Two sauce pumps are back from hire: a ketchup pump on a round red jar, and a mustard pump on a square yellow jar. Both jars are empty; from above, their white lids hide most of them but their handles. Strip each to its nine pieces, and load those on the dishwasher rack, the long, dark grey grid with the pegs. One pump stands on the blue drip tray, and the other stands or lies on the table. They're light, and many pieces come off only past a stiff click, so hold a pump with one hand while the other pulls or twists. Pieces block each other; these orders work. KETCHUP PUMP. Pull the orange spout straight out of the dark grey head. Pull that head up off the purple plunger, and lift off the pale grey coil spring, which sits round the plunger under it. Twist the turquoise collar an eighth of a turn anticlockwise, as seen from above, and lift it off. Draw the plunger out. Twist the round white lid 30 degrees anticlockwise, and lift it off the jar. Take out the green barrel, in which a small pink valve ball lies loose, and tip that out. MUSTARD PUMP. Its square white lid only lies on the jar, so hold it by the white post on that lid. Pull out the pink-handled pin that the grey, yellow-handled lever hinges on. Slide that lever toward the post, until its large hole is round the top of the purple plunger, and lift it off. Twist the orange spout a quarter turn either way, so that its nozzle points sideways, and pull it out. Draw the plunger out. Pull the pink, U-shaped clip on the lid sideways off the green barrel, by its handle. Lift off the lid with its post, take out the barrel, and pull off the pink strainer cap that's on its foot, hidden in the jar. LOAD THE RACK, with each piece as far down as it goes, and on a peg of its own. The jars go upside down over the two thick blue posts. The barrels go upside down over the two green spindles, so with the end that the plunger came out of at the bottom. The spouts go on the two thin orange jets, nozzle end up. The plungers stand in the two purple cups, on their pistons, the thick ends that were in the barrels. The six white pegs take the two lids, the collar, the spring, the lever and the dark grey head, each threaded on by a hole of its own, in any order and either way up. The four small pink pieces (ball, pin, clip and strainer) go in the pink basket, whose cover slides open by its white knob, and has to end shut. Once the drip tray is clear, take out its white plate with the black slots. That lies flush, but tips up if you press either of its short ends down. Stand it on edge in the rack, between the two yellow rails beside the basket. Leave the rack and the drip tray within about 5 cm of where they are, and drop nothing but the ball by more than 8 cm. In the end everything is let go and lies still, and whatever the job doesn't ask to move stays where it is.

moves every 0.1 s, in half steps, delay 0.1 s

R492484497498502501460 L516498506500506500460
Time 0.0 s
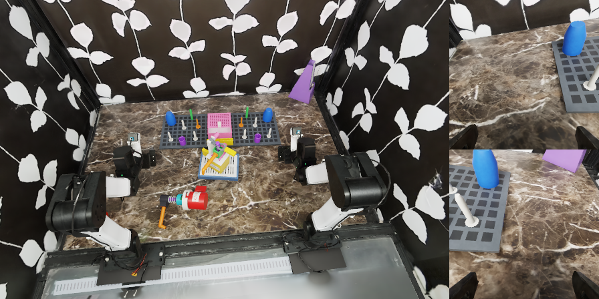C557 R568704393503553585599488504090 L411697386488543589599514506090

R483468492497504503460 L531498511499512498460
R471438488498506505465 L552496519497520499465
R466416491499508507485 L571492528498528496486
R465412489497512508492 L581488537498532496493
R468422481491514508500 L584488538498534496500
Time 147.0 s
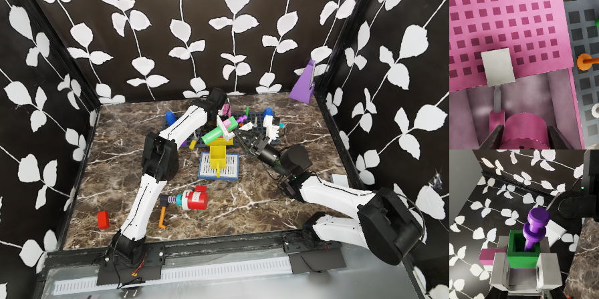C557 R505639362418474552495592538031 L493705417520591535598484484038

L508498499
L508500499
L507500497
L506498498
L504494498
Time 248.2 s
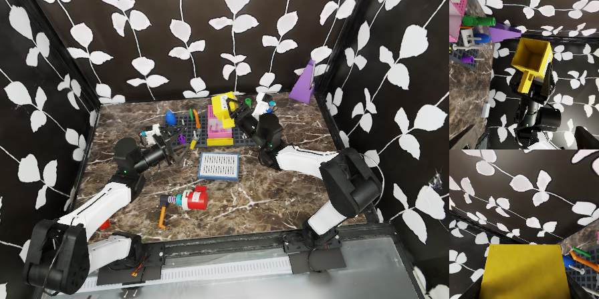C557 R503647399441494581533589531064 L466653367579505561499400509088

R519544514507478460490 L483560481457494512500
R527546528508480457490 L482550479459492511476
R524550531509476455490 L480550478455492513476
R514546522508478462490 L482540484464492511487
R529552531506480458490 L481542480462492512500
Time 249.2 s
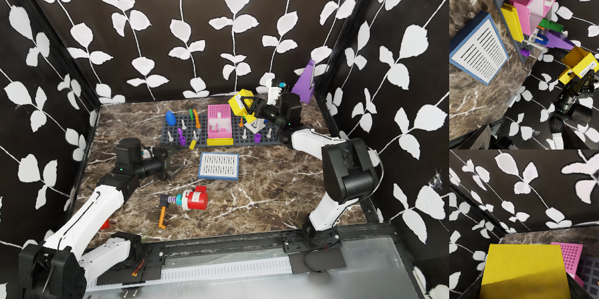C557 R518655413430510570558564549064 L462669359573542554510415552065

R532554530504480459490 L480540474462492512500
R537558530505478456490 L478550468456492515500
R525554522502480464490 L483542475462492512500
R535562526500482461490 L479546472458492514500
R537566525502478458490 L479552466454492513500
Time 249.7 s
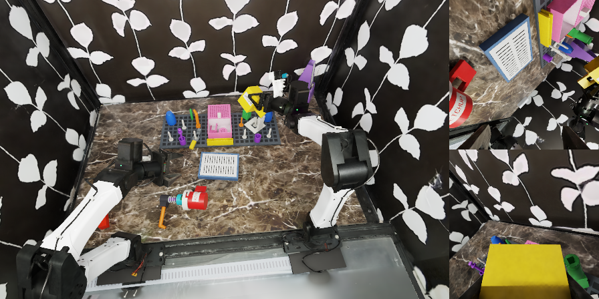C557 R527659423428522565567543560064 L459675353567559545514430570065

R526556519500480465490 L482544473461492510500
R537560521501480462490 L479546467457492512500
R540564522500478459490 L478548464454490513500
R529556516498482466490 L479538472462492512500
R537560519498482464490 L479544467456490515500
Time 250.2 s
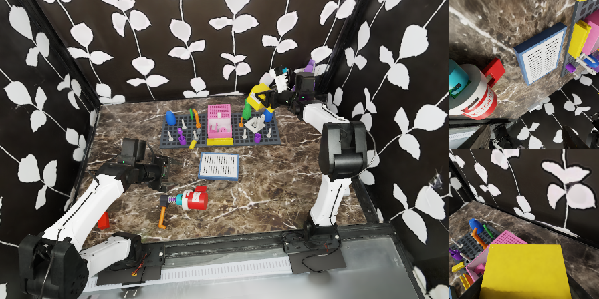C557 R535664432429533562570523568064 L457682348562572532517448584065

R538566516497480462490 L477546462452490514500
R529560516497480467490 L479540467459490511500
R533564510495482469490 L480540463457490512500
R527566502493484473490 L480538463457490512500
R524562505493484475490 L481538465457488512500
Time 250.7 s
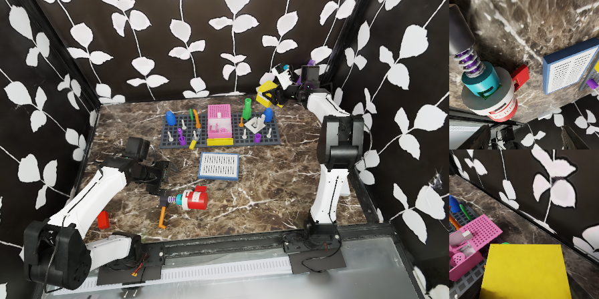C557 R543668439432543560567504574064 L454688344556581518518466592065

R516554497491488480490 L483530470465490511500
R509554492489492485490 L483526470467490510500
R504554485487494490490 L484524472467490510500
R502554488487494495490 L484526474467490510500
R502554488488496497490 L484526472467490510500
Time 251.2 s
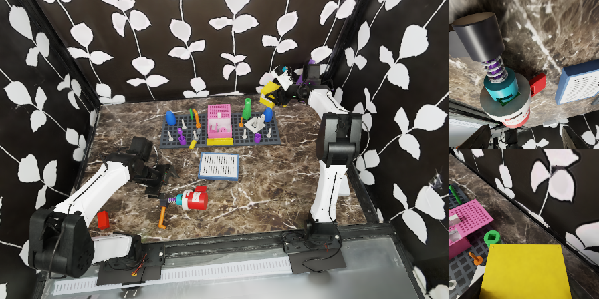C557 R546673441434549557564495577064 L453692341552585507518481596065

R502550490488496497490 L486522471469490509500
R502542488488498498490 L488516477475490507500
R502544488488498498490 L488516477475490507500
R501546487488498498490 L485516476473490507500
R501546487488498498490 L485518476473490509500
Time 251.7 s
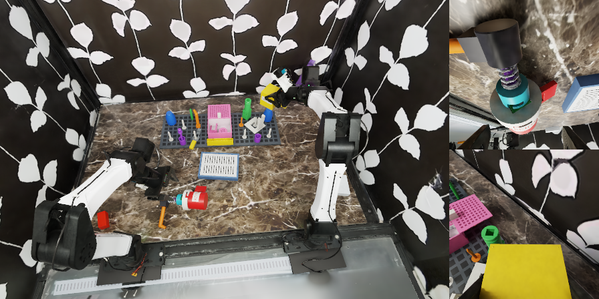C557 R546675442434550557563495578064 L452695338549587501517490598065

R501546487488498498490 L489514479477492508500
R501548487487498499490 L489510481481492506500
R501546487487498499490 L492506482483492505500
R500546485487498499490 L493506483485492504500
R500544485487498499490 L493506483485494504500
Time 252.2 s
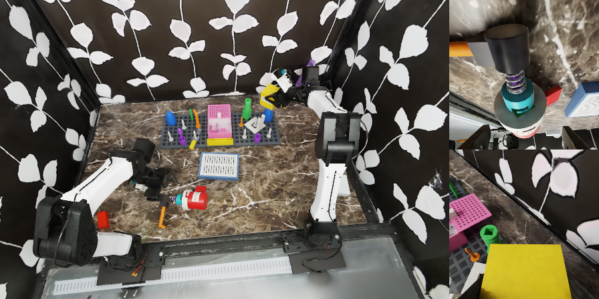C557 R546676442434550557563494578064 L451696338548588498516494598065

R498538486487498501490 L493506483485494504500
R499530487489500500490 L494506485486494504500
R500516489492500501490 L495504489490496502500
R499506494 L495502493494498501500
hold
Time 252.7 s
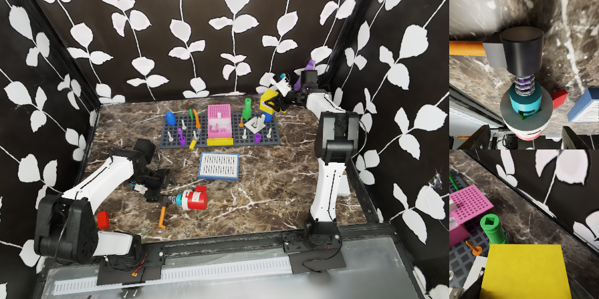C557 R546681440434553554562498578064 L450697336547588494514500599065

hold
R498496501
R498496501
R498496501
R498496501
R498496501
R498496501
R498496501
R498496501
R498496501
R498496501
R498496501
R500496500
R498496501
R498496501
R501502502 L507510501
R501506502503498503490 L513522501500498500500
R502524504 L524546500501496502500
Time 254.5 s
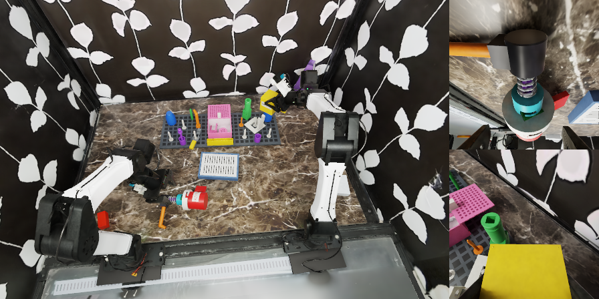C557 R546682440434553553562499578064 L450697336546588493513501599065

R502542504 L531564495501494502500
R505544502 L526556495499494503500
R505556502 L521546504501492502500
R506552504 L517536510504492500500
R504548505 L514536503503494501500
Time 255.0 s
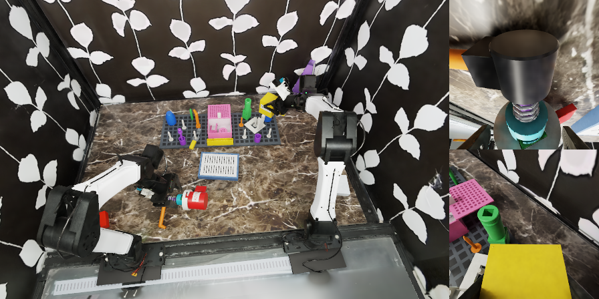C557 R546687440433552553561499579064 L454705335547588493512501599065

R504546505 L510528498
R503540503 L508520499
R503534503 L506516498
R503532503 L504518494
R503530503 L502518490
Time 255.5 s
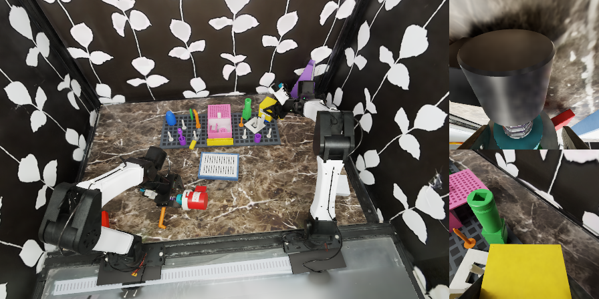C557 R546693440433552553561499579064 L456708337548588496511499599065

R504526500 L502516488
R504528498 L502514488
R504530498 L500514489
R504528498 L500514489
R504524498 L500514489
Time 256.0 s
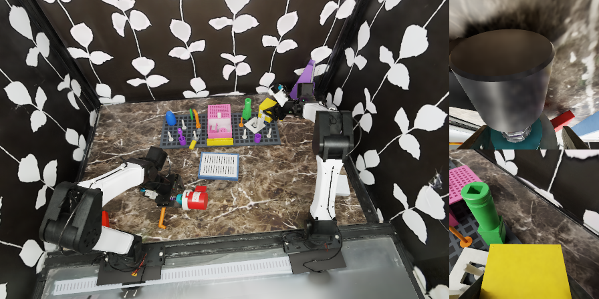C557 R546696441433551554561498579064 L456709337548588496510499599065

R504520498 L498510490
R504516498 L498506496
R504516498
R503516497
R503514497
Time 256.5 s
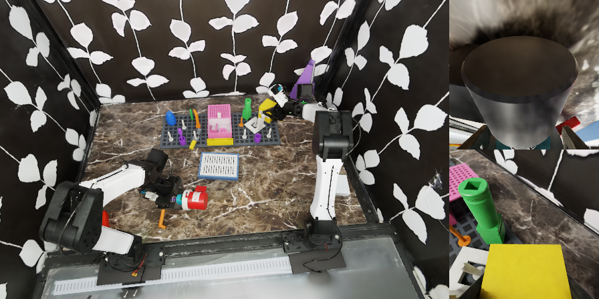C557 R546697441433551554561498579064 L456710336546588495510500600065

R502510499
hold
hold
hold
hold
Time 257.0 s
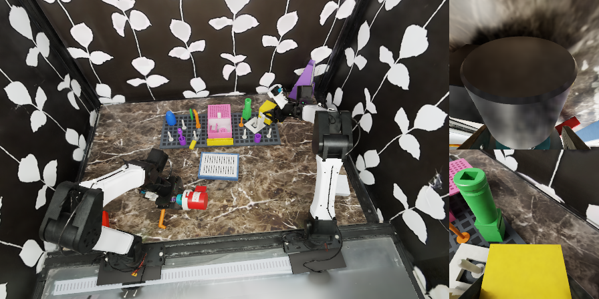C557 R546699440433552553562499579064 L456710336546589495510500600065

R500498500501500502522 L502500499500502500460
R500498500501500502522 L502500499500502500460
R500498500501500502519 L499500498500500500460
L500500500500500500461
R501504497 L500500500500500500461
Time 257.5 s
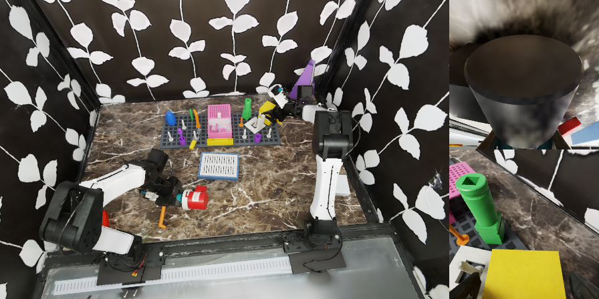C557 R546698441432550554561497579084 L456710335546589495510500600040

R501506497 L500500500500500500461
R501506497
R501506497
R506494493
R508484492
R516460487
R522434480
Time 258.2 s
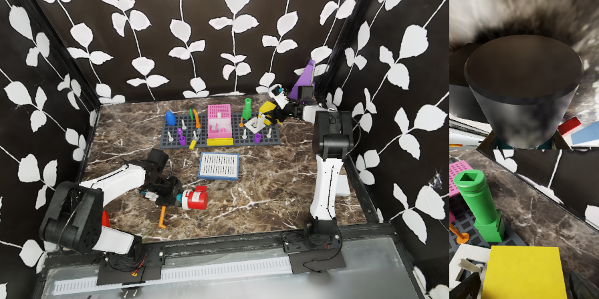C557 R547699440433551554562499579084 L456710335546589495510500600040

R524410474 L500490500
R523388473506496498500 L500482500
R514400477506494498500 L500462500
R505422482506494498500 L500446500
R502442488506494498500 L501442502
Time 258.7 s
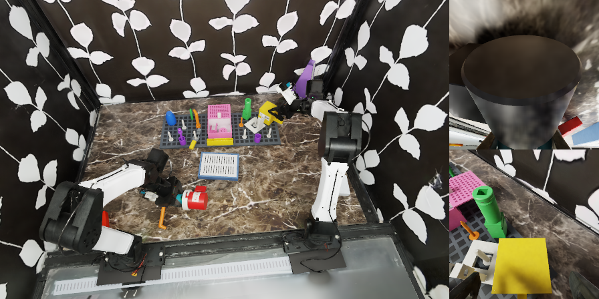C557 R553689437433552554563502577084 L455709335545589494510502599040

R498456490506496498500 L504438505
R498458496507496497500 L507442506
R497454499510496498500 L507446506
R498452501510496498500 L508450508505500496490
R498452501510496498500 L508452508505500496490
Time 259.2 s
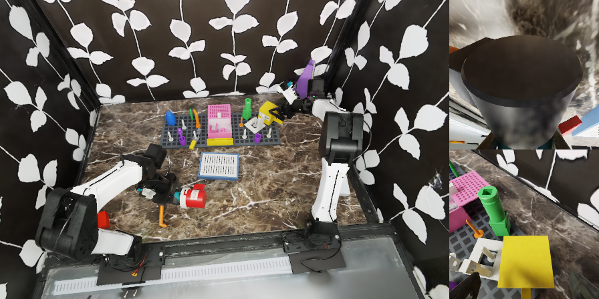C557 R553688436433553552563504578084 L455703335544590493510503599040

R498452501512496497500 L508456508506500493490
R497454503512496497500 L508456508506500493490
R499468503508498499500 L508456508506500493490
R499486503 L508454509506500493490
R499504498 L509460511508500492490
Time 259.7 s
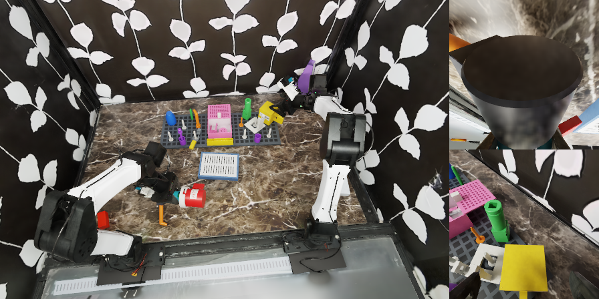C557 R552682436432550554561499579084 L455700334543590492510504599040

R499510498 L509464511508500492490
R500510500 L508468509508500492490
R500508500 L509470511508500492490
R500508500 L509470511508500492490
R500508500 L509470511508500492490
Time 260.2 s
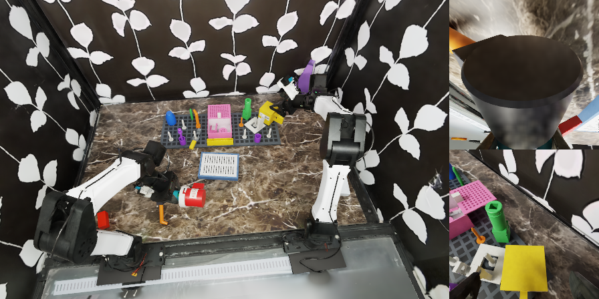C557 R552681436432551553561499579084 L455699334543590492510504599040

R500508500 L509472511508500492490
R500508500 L509482505504500494490
R500508500 L507492501
R500508500 L504498498
R500508500
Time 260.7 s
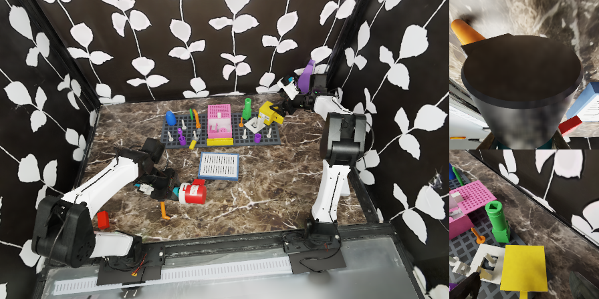C557 R552681436432551553561499579084 L455695335545589495510501599040

R500508500
R500508500
R500508500
R500508500
R500508500
R500508500
R500506500
R500506500
R500506500
R500506500
R500506500
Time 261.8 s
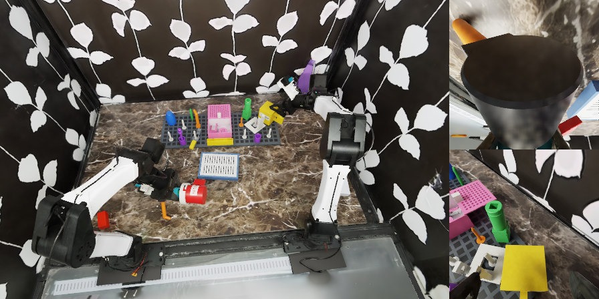C557 R552682436432551553561499579084 L456695335546589494510501599040

R500504500
hold
hold
hold
L501488502
L499474503503502501490
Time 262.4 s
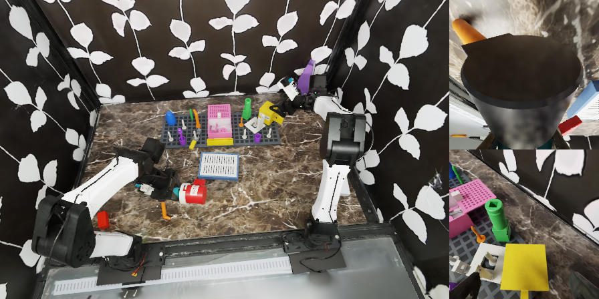C557 R552682436432551553561499579084 L456695335546589494510501599040

L495460509509512507490
L489456509514520512490
L483464512521530517490
L477474512523536523490
L473482514526540526490
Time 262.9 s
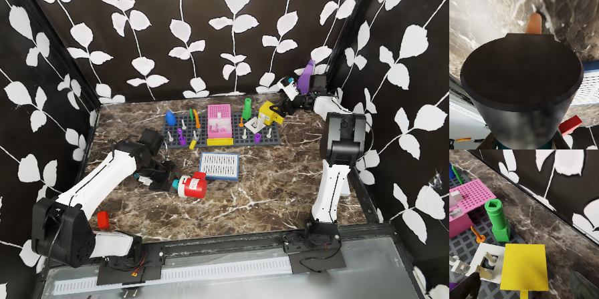C557 R552682436432551553561499579084 L456687339545589498517493598040

L472484516528542529490
L472488521531544530490
L472490525531546530490
L471494528532544530490
L471498530532544530490
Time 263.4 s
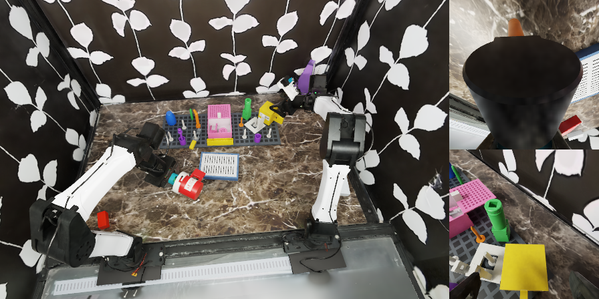C557 R552682436432551553561499579084 L454682343533594505544480587040

L472500532535544531490
L474498535537546530490
L474494542540546528490
L474492546542546528490
L475490548544544527490
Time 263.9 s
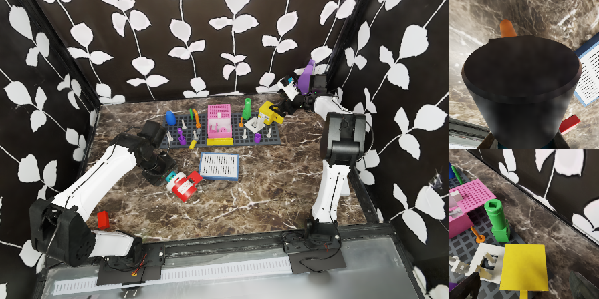C557 R552682436432551553561499579084 L450683347523597512569475568040

L474490546545544529490
L473490544545544529490
L473492544545544529490
L474492546545544529490
L473490549547544528490
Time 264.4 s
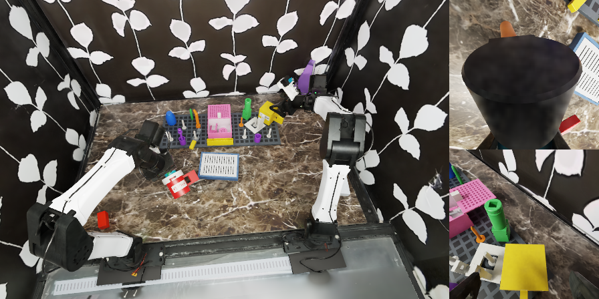C557 R552682436432551553561499579084 L448682352518595525587473541040

L474486550547542528490
L474484555549542527490
L471480558549540527490
L471480558551540528490
L471478558551540528490
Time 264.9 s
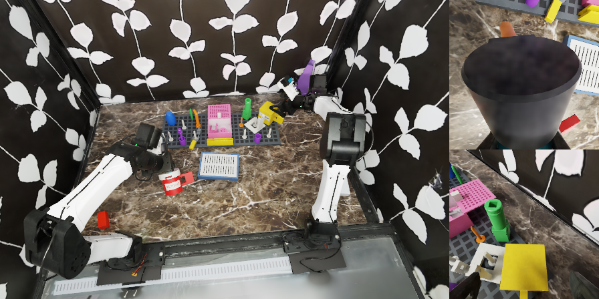C557 R552682436432551553561499579084 L446683356517591537597478510040

L473476559553540527490
L474472561552540525490
L477472562554540525490
L481478558560532518490
L489484555565524509490
